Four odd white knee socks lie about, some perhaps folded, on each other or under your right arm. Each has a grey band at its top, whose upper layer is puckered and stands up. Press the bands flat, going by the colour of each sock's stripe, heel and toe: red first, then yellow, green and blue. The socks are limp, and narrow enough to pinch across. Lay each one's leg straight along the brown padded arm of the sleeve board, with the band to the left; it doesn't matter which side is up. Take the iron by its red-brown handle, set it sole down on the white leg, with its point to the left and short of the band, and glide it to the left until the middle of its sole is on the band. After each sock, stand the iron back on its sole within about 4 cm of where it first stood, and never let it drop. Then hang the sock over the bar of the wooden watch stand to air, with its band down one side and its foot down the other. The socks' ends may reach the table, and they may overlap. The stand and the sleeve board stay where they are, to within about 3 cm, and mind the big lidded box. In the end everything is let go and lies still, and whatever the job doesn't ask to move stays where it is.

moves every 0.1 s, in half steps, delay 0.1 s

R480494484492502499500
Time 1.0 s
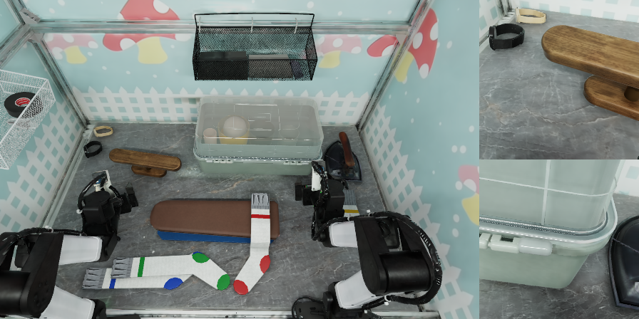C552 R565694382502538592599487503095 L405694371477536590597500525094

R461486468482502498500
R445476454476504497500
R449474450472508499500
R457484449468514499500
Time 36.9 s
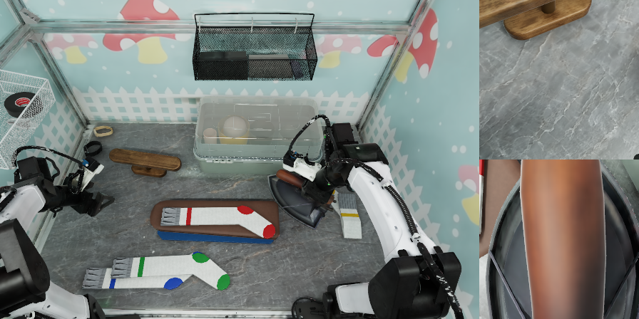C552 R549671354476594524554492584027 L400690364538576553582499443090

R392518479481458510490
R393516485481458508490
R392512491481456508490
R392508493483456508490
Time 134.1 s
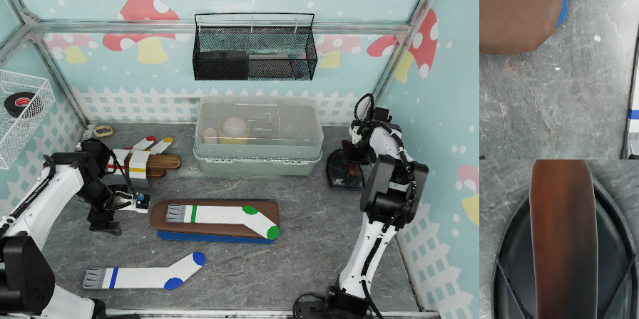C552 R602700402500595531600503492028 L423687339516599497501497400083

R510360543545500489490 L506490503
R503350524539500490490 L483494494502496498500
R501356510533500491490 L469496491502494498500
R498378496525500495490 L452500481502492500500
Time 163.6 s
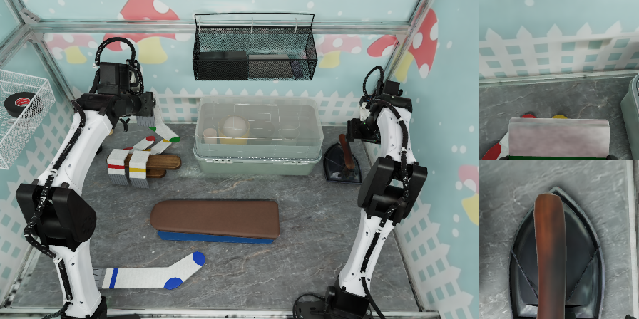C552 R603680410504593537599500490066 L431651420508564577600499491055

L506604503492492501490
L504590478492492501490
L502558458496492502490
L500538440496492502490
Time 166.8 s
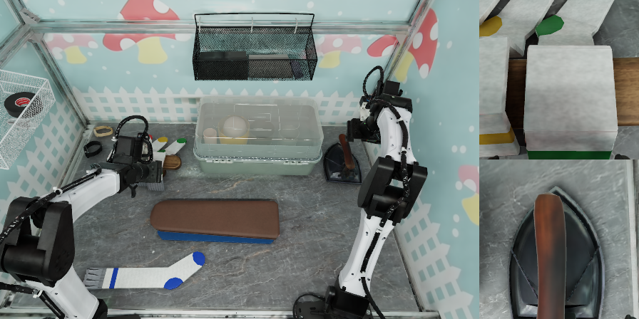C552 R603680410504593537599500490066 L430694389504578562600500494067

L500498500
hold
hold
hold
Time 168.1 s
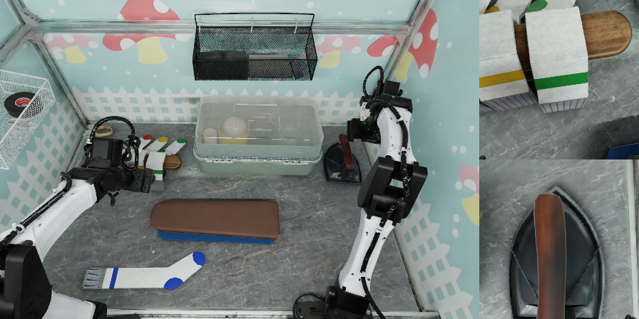C552 R603680410504593537599500490066 L428682372514581557597500476083

L480522399475560507500
L483516398477562508500
L484514400479564508500
L485514398479564508500
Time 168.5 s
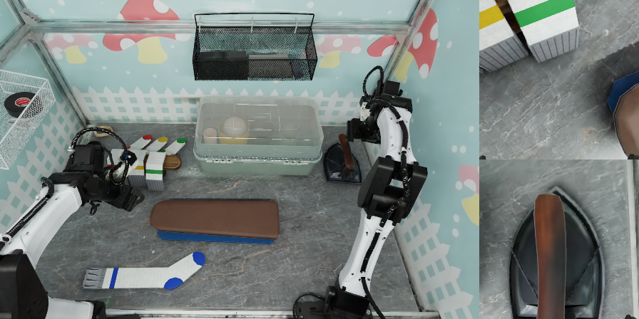C552 R603680410504593537599500490066 L422686360521588542589501454083

L483514396479564510500
L483514396481564510500
L483512396481564510500
L483512396483564510500
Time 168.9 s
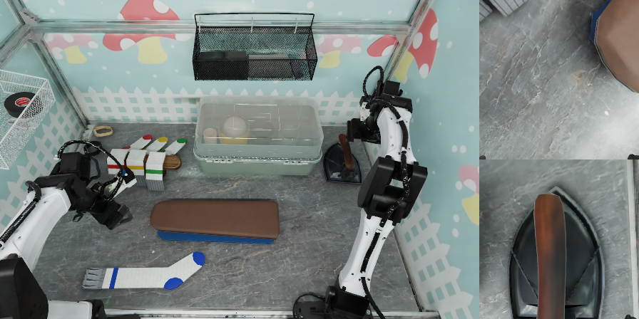C552 R603680410504593537599500490066 L418690348524593527574501432083

L483512396483562510500
L481512393485562512500
L477512393484562514500
L475512395486560517500
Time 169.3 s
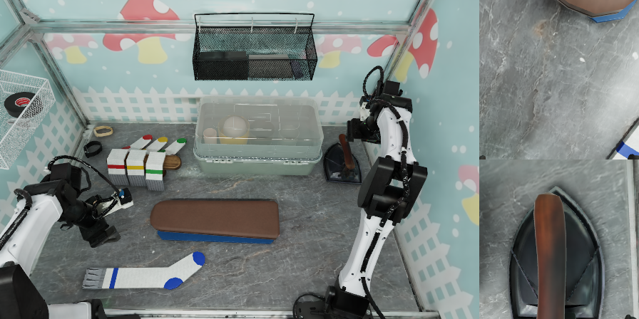C552 R603680410504593537599500490066 L413693333522597514550501413083

L475512397486560517500
L484506420487546511500
L486504426489542509500
L487506432489538509500
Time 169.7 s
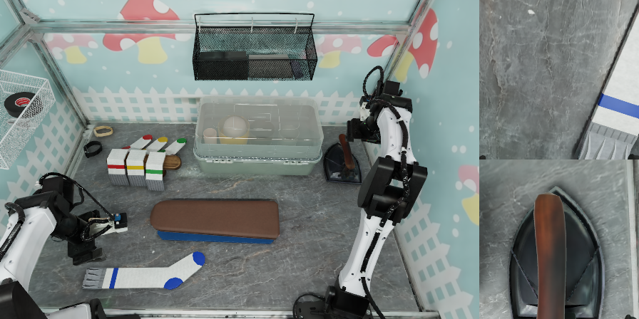C552 R603680410504593537599500490066 L410695324516598507531502405083

L487506428489534507500
L492502441489528505500
L496500447490524503500
L499502450490522501500
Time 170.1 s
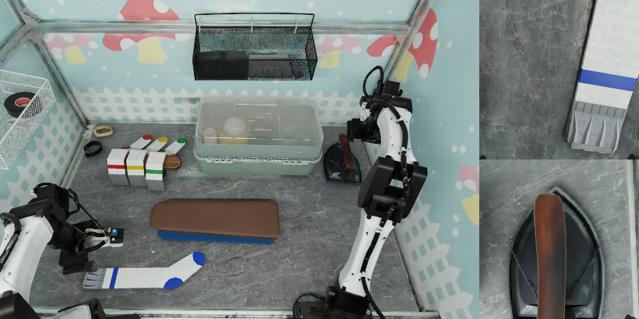C552 R603680410504593537599500490066 L407696318510599504517502401083

L499502450490520501500
L501500452490518501500
L501500456490516499500
L502500458490514499500
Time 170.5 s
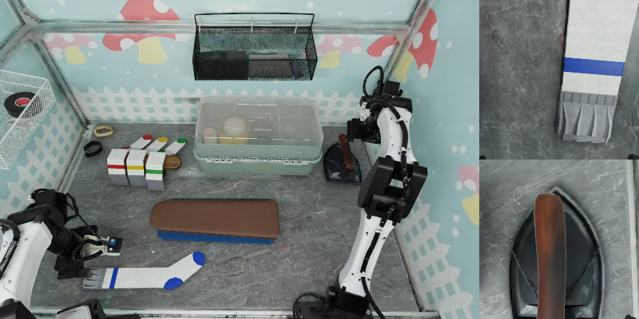C552 R603680410504593537599500490066 L405697314507600503508502400083

L504500458490512497500
L506500460492512497500
L508498465492508495500
L509498469490506495500
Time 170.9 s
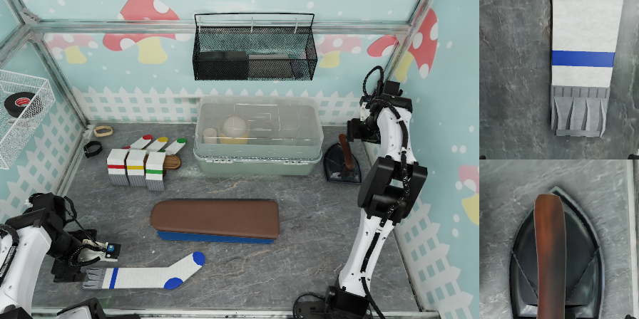C552 R603680410504593537599500490066 L404697312505600503503502400083

L511496471490504495500
L511498473491504493500
L511498473491504493500
L511496473491504493500
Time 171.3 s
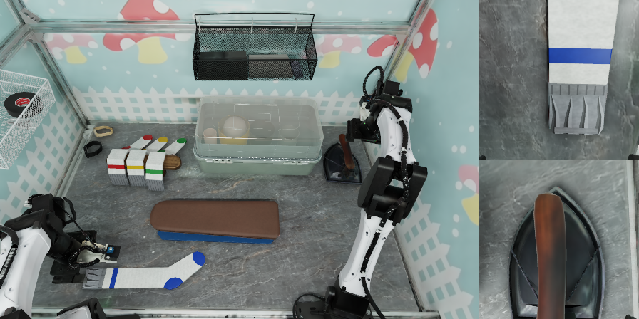C552 R603680410504593537599500490066 L404697312504600502502502400083

L513496475493502493500
L510498483495500493500
L507498491
L506500497
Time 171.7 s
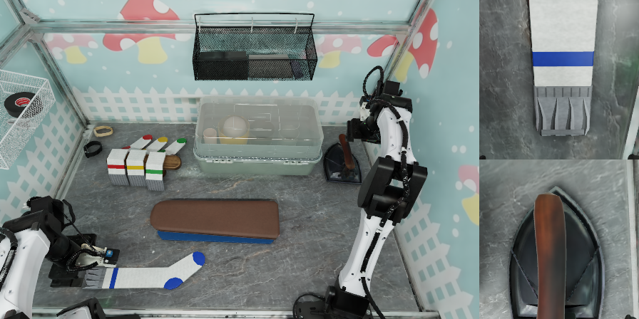C552 R603680410504593537599500490066 L405697309506600499501499400083

L504500500
hold
hold
hold
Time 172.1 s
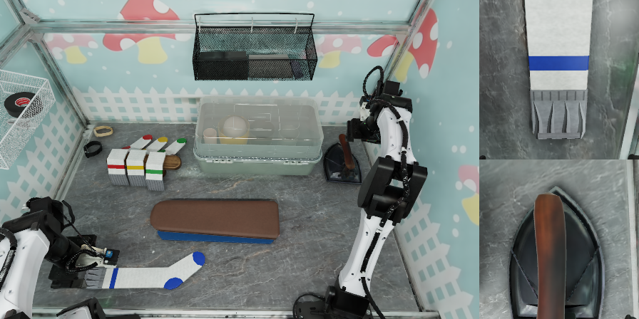C552 R603680410504593537599500490066 L405697308507600498502498400083

hold
L498522504
L496542504
L494566503502500502495
L489574511504500502495
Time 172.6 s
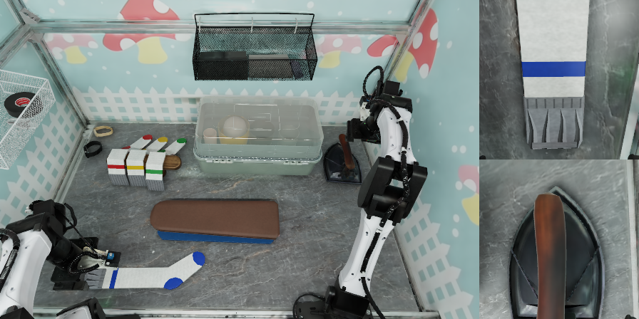C552 R603680410504593537599500490066 L406701307509600496502496400082

L486572519508502505495
L483570524510502505500
L485554527511502507500
L485542525511500507500
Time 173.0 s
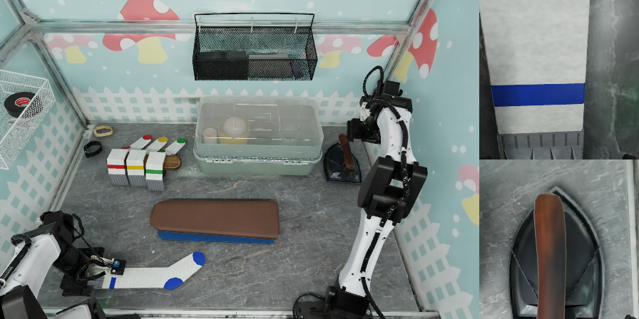C552 R603680410504593537599500490066 L406714305510599493501493400077

L487530525511500507500
L488526519510500505500
L490516515508500505500
L493512511506500505500
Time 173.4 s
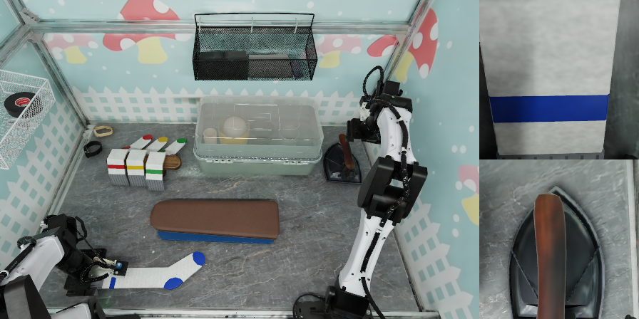C552 R603680410504593537599500490066 L405717307509600496502496400076

L493510507
L496510504
L496510502
L496510502
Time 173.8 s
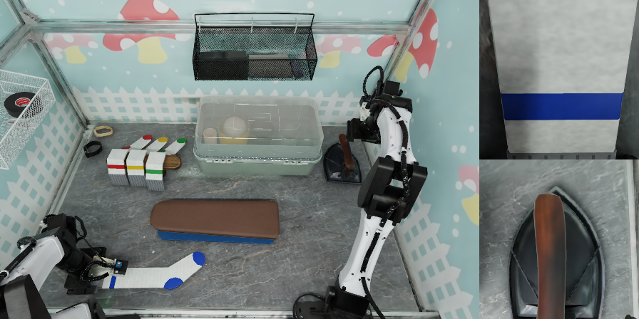C552 R603680410504593537599500490066 L405717308508600498502498400076

L496510500500500504460
L496510500500500504460
L499508494498500502460
L497508494498500502460
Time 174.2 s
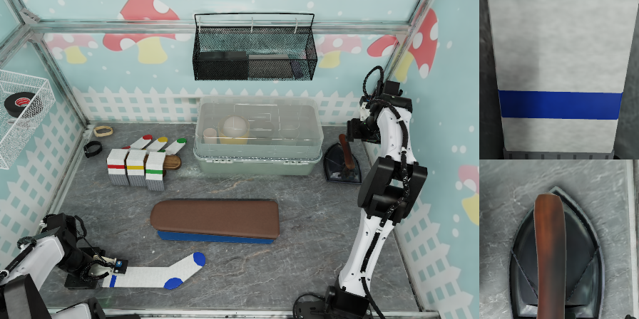C552 R603680410504593537599500490066 L404717309508600499502499400057

L499508494498500502460
L499508494498500502460
L499490494
L499470494
L521438494499500494490
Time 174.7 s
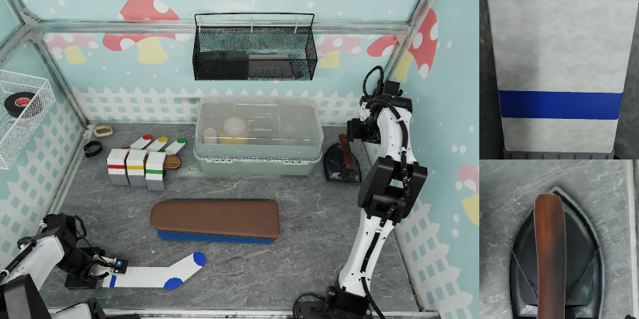C552 R603680410504593537599500490066 L405717309508600499502499400057

L540410500499500486490
L560394504500500478490
L581394496497498470490
L580408486493496467490
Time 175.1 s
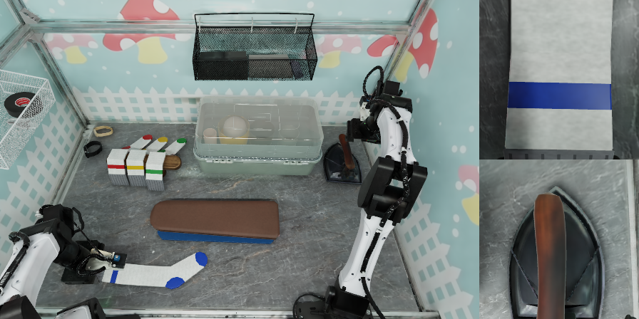C552 R603680410504593537599500490066 L409705310513599501499501400057

L572420483493494469490
L550446485494494477490
L531466489496494485490
L519480494497496492490
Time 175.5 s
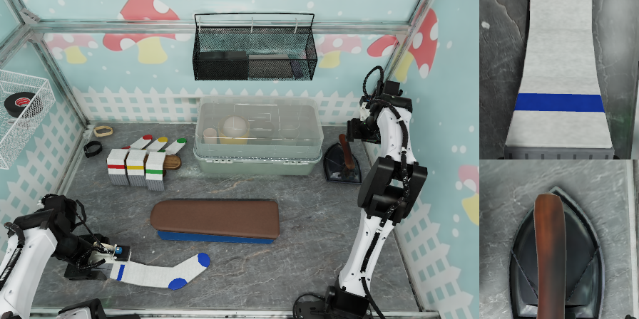C552 R603680410504593537599500490066 L418696309525597499500499400057

L510484499
L508484505
L505484507
L505488507
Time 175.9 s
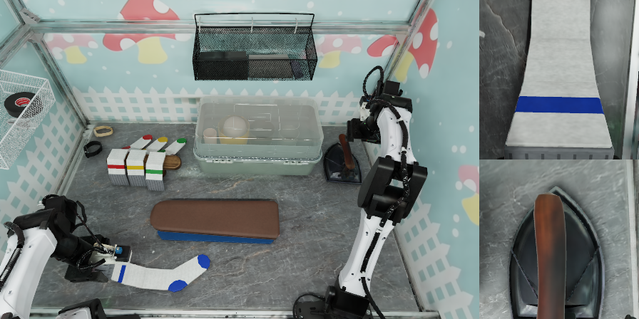C552 R603680410504593537599500490066 L419694308527596497501497400057

L504492504
hold
hold
hold
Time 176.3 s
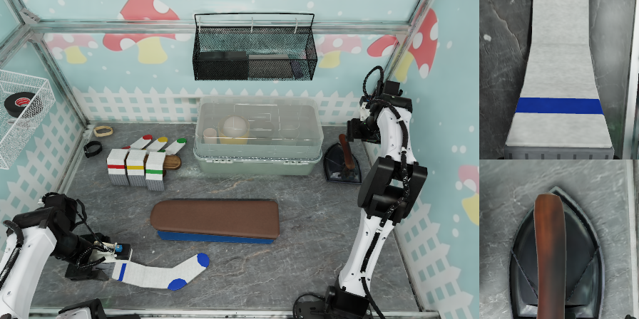C552 R603680410504593537599500490066 L419694309528596498501497400057

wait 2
L520478504503500494490
L542458506501498486490
L552448507502498482490
L560444506498494478490
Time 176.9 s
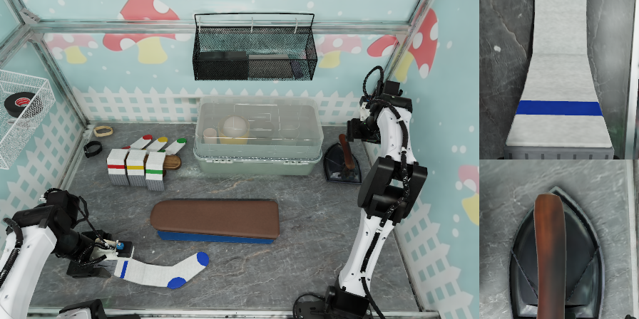C552 R603680410504593537599500490067 L424688310531595500499500400057

L564442503495494475490
L568436503495492471490
L552454501494492477490
L552454501492492477490
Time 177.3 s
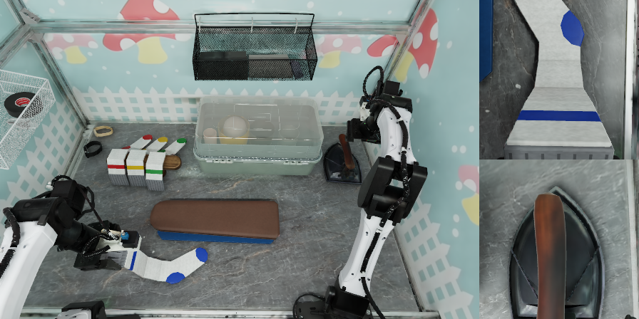C552 R603680410504593537599500490067 L432679312540591501500501400057

L558452504492494477490
L567440509495494473490
L552454507496494477490
L551452509496492477490
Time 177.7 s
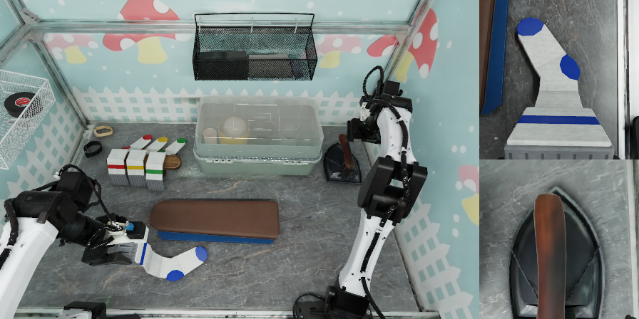C552 R603680410504593537599500490067 L441671312550587501500501400057

L555448510495492475490
L567438513497494474490
L553452514498494478490
L553452516498494478490
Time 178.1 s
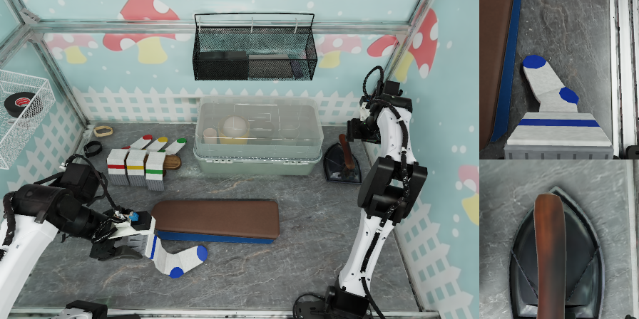C552 R603680410504593537599500490067 L449663313559581500501499400057

L556446522499494476490
L568434525501494472490
L556448526503494476490
L556448526503494476490
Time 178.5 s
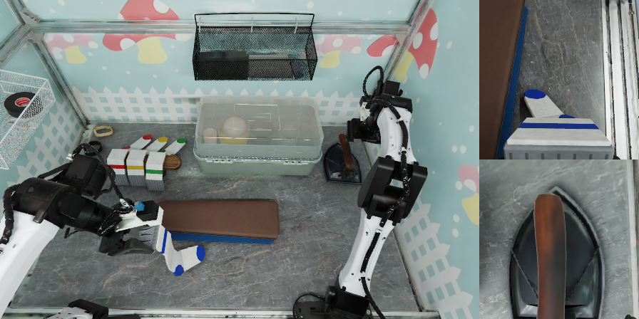C552 R603680410504593537599500490067 L457654313566575500502498400057

L560442526503494474490
L569432529505494472490
L557442528506494477490
L557442530507494475490
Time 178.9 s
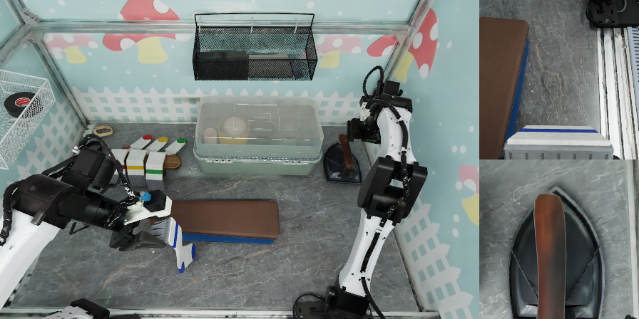C552 R603680410504593537599500490067 L465647314573568500503496400057

L561438533505494474490
L571428534507494471490
L559438532509496475490
L561436535509494473490
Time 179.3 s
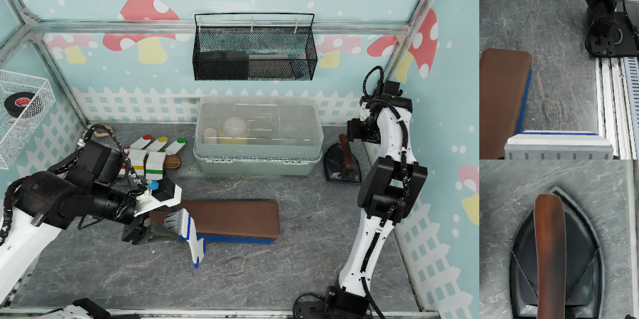C552 R603680410504593537599500490067 L473639315579561500504495400057

L566432537509494473490
L570428538509496471490
L576428542511496471490
L580430545511494471490
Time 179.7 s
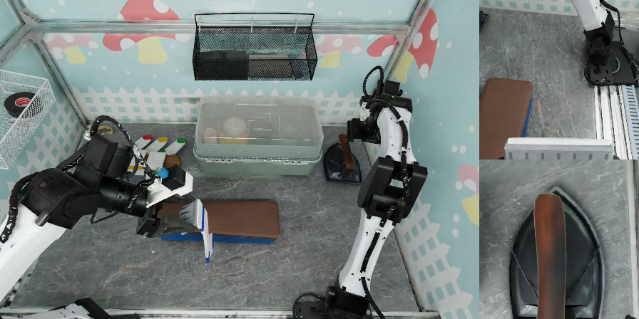C552 R603680410504593537599500490067 L482631317585553501505494400057

L587436549513496473490
L591442556513496473490
L590452564514494477490
L591460568514494479490
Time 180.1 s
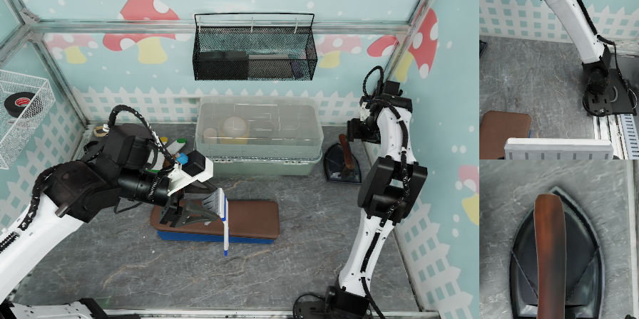C552 R603680410504593537599500490067 L494626320589545498502492400057

L591468568516494482490
L591474570516496482490
L589478570516496484490
L589480570516496484490
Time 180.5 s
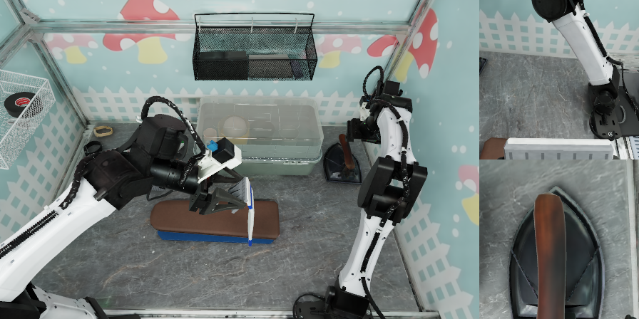C552 R603680410504593537599500490067 L507625326591542497501491400057

L589480568518498484490
L590482566518498484490
L590482566516498484490
L590484566516498486490
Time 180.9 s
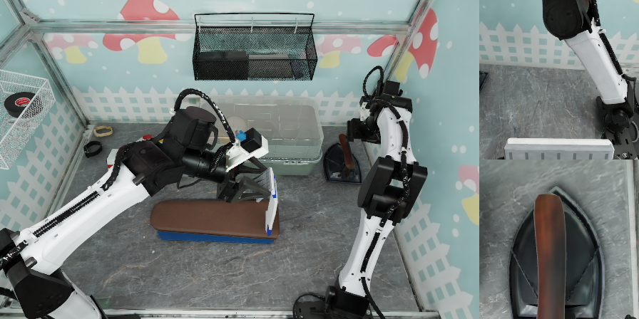C552 R603680410504593537599500490067 L520627333592540495498492400057

L588488564516498486490
L588492562514498485490
L586506557514498485490
L587514553514498485490
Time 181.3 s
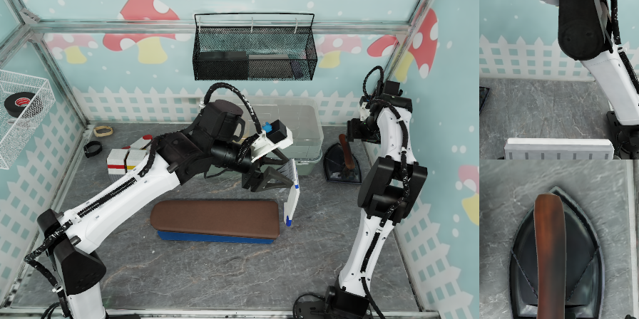C552 R603680410504593537599500490067 L534628341593537493496493400056

L580528547514496485490
L574536544514494485490
L538542540513494491490
L504550537514494499490
